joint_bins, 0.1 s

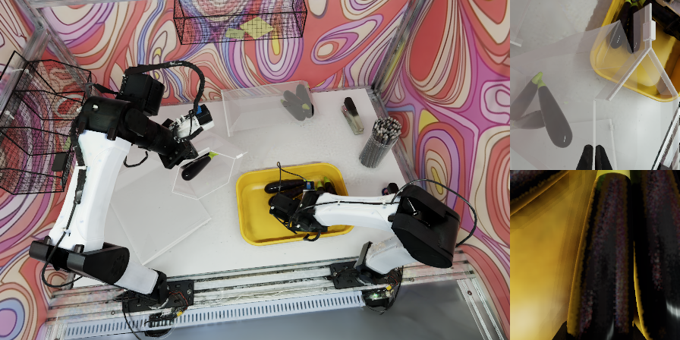R joints 55 85 41 -49 23 66, 169 -173 23, 29 -25 -92, -20 -96 20, 39. L joints -20 90 113 -91 21 42, 274 143 309, 20 -44 -87, -91 -42 1, 1. Camera -114 14 865, 50 -3 -86, -10 -99 -3

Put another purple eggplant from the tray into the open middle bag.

128 124 133 115 127 128 61 128 128 128 128 128 128 0
